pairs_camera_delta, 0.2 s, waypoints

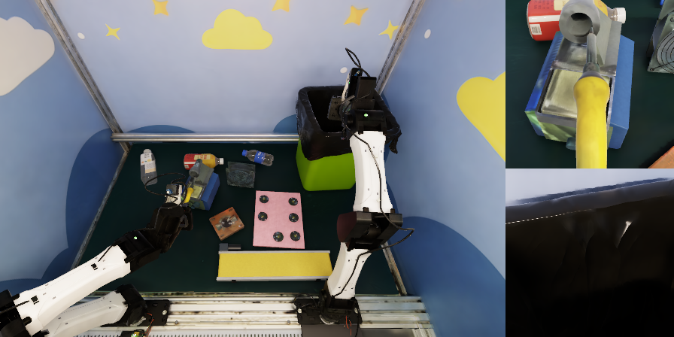R 296 -207 773, 16 -40 90, 98 14 -11, 51. L -231 127 791, 7 -36 93, 100 5 -5, 14. Camera 879, 1 -64 -77

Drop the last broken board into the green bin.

R: position x=-2 y=-6 z=-16 rotation rx=+2.6 ry=-0.2 rz=-0.3 grip=+1 | L: position x=-7 y=+6 z=+1 rotation rx=-1.0 ry=-1.7 rz=+0.0 grip=-14
